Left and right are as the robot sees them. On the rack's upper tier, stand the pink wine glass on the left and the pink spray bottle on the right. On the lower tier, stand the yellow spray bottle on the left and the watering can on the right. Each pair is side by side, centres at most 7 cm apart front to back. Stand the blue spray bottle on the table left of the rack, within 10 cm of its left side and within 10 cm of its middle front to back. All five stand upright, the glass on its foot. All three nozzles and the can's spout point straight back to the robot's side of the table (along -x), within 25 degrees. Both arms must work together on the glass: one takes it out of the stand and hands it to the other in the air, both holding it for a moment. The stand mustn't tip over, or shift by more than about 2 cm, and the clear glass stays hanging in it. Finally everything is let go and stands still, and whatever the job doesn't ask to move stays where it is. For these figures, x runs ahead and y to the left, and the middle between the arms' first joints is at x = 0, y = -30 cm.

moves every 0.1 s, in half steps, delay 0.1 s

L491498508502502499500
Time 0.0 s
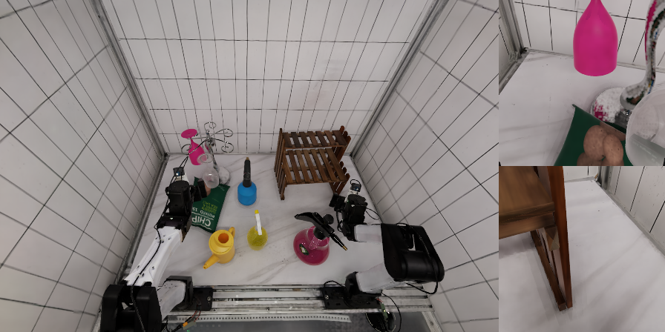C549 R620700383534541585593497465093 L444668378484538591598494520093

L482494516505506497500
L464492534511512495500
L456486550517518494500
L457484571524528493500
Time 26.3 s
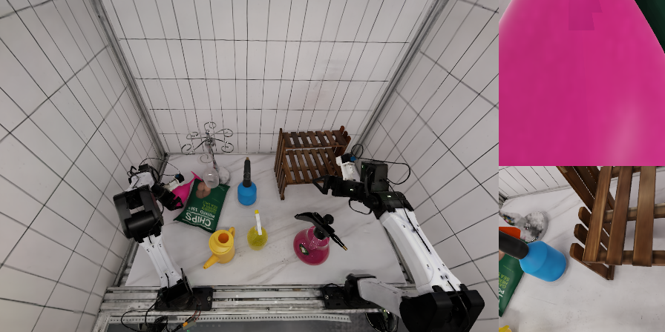C549 R575654370450556566585546526093 L418714383529593522575492434086

L500500500501500502460
L500500500501500502460
L499500498498500501460
L499488498
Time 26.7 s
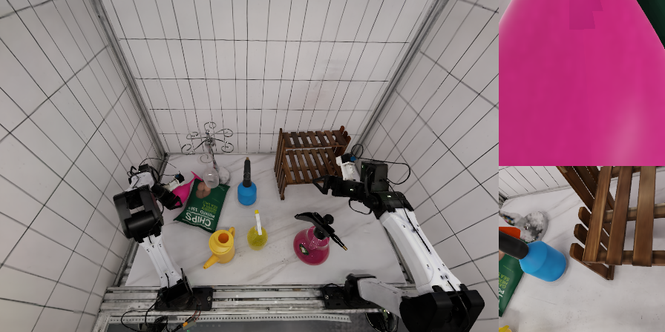C549 R575654370450556566585546526093 L418714383529593522575492434080

L499476498
L498460501
L497446502
L496442505
L496442505
L498452501
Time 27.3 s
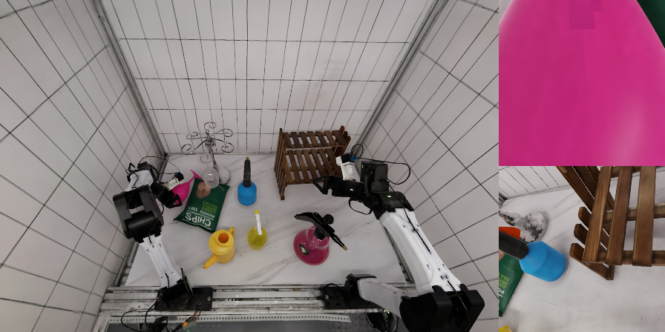C549 R575654370450556566585546526093 L418711383530593520575490434080

L498460501
L496462505505500504490
L495462508508500505490
L494462509508500505490
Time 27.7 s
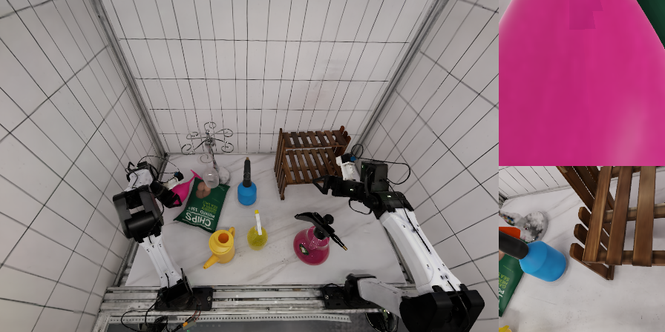C549 R575654370450556566585546526093 L418711382531593519575489434080

L494462509508500505490
L495464510508500505490
L495472508508500505490
L499486503
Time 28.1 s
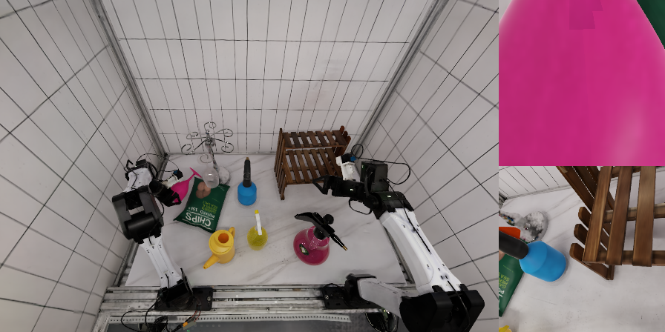C549 R575654370450556566585546526093 L418707383530593521575491434080

L499500498
L501508497
L501508497
L501508497
L501508497
L501508497
L501508497
L502506499
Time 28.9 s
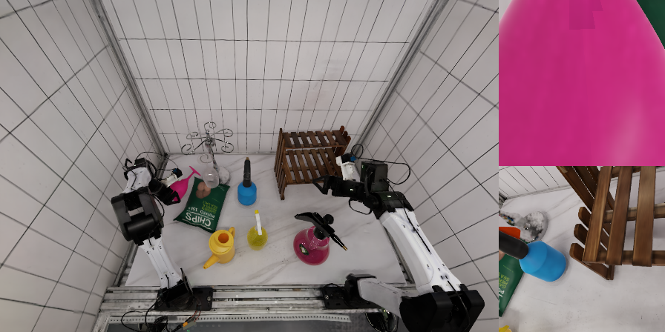C549 R575654370450556566585546526093 L418705383529593523575493434080

L500504500
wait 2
R496476498511496498500 L496486500500492496490
R492452495522492498500 L489468502500486493490
R487440489536486494500 L479436504502472485490
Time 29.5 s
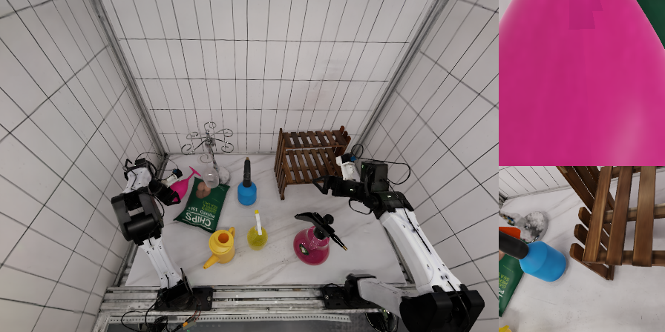C549 R575654370450556566585546526093 L418705383529593522575493434080

R481434484547482492500 L472408508505462478490
R473436479557476489500 L470382504507450470490
R470446474560472487500 L476370498506446464490
R463450471561468484500 L499360491507448461490
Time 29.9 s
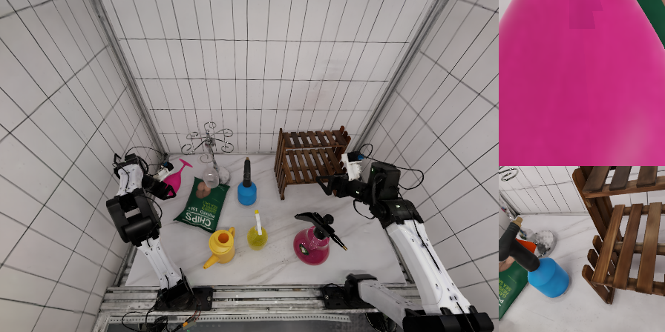C549 R574643367448541575585534540093 L412695384531591529586487450080

R461446470565468484500 L519354489506450459490
R460442468568468482500 L542354481504456460490
R459442464568468482500 L557352479503458458490
R460440461570468481500 L579356473501464460490
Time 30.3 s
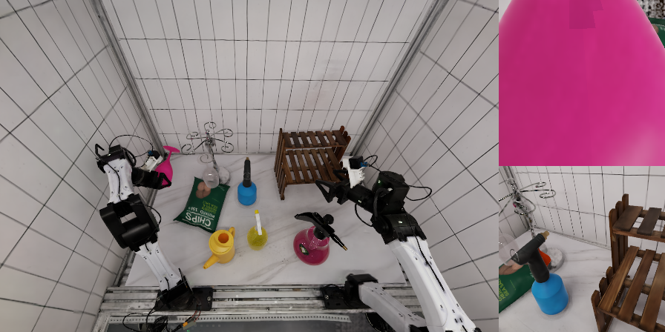C549 R571635362440522577580512559093 L413676383536585538592474471080

R461442458571468482500 L598360468500468458490
R462446453571470482500 L618368463497476460490
R460448447571470482500 L631376462497482460490
R462452439571472482500 L639390459492488460490
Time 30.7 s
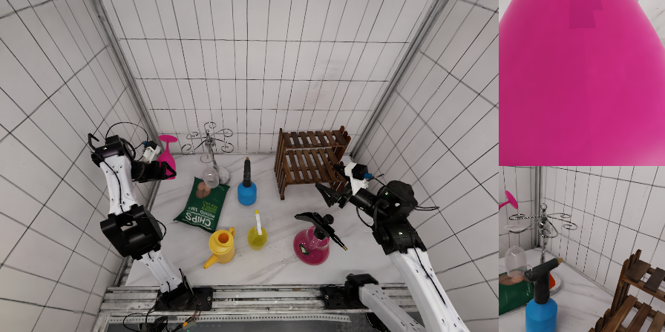C549 R566625356432502573572483568093 L426657378542580543590459486080

R466454432571474482500 L642402456490490461490
R467462427570474481500 L645414454486492462490
R469468423570476481500 L647424453484494463490
R471480422570476481500 L647432450483498464490
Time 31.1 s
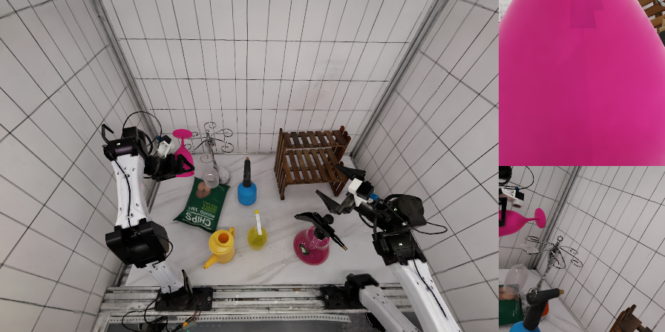C549 R562617345423483562561453564093 L449644372553575540583445491080

R473492425568478482500 L645440449480500463490
R475508433564480482500 L644450445474502465490
R478516436561482481500 L642458441471502464490
R481522446553484484500 L640460438467504466490
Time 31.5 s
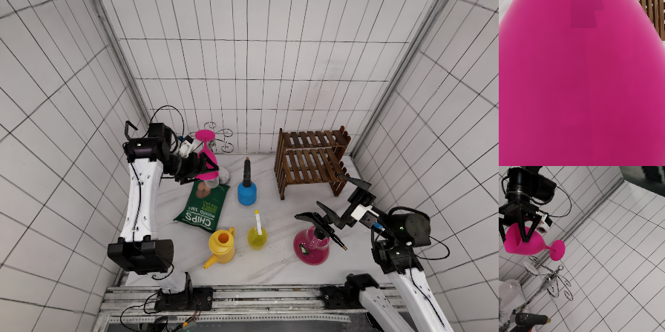C549 R560614335417473548552431550093 L470636364564570532575434494080

R482526455547486485500 L636456435469506468490
R485526464537490487500 L634450439470508467490
R488524472527492491500 L633450438470508467490
R490520483516494492500 L632446436470510467490
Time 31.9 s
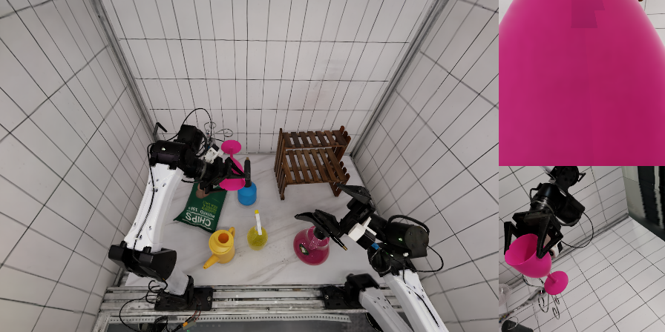C549 R558616327412468534543415532093 L496632351575565512565424504080

R491520494507496496500 L633444433469510468490
R494520501 L633440433469512468490
R496522505495498499500 L633438433466514467490
R494522506492498498500 L624438438467514469490
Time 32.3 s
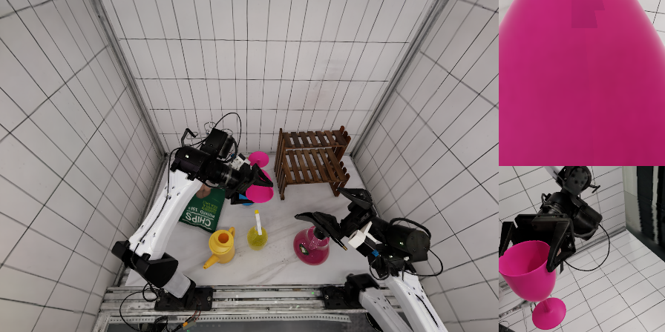C549 R557615325411467531541412525093 L518627338583556493556418513080

R495524508490498499500 L619440446468512470490
R495520508493498500500 L604446460472510473490
R497516507493498500500 L593452469475510475490
R499508505 L573460481483508480490
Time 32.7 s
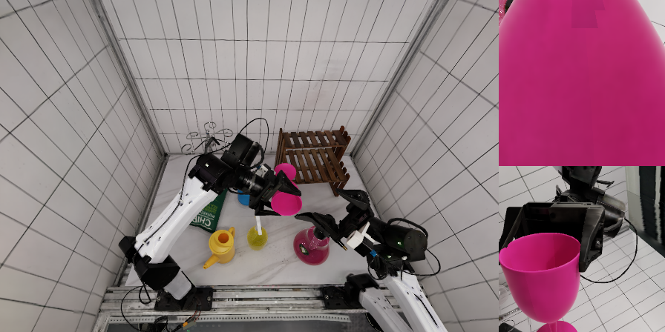C549 R557618325410468531540412527093 L534620326587544478549416523080

L561468489487506482490
L541474498493504485490
L526478505499502487490
L518484510501502490490
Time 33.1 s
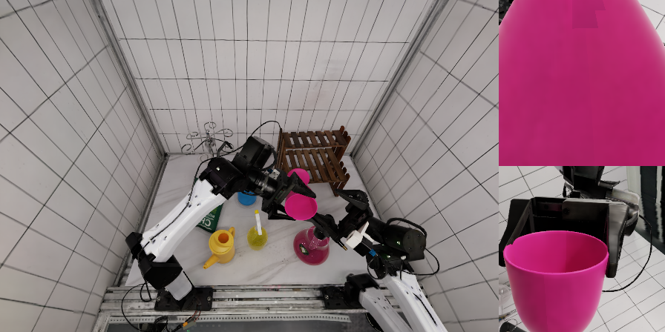C549 R556618326410469531540412527093 L541617322588538472546416529080

L515488509504502491490
L512488509505504492490
L512488509505504492490
L511490507505504492490
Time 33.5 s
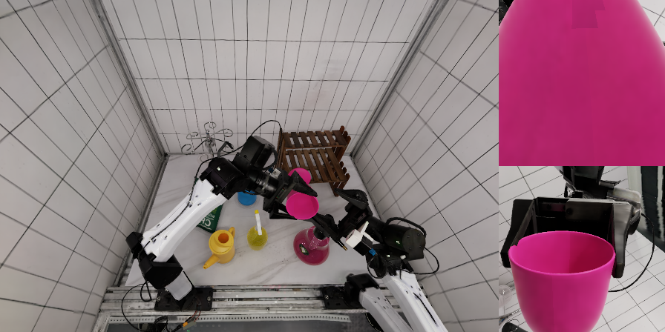C549 R556618326410469531540413528093 L542617323588537472545416530080

L506488506505502492490
L501484502506502494490
L498488501505500497490
L497492499
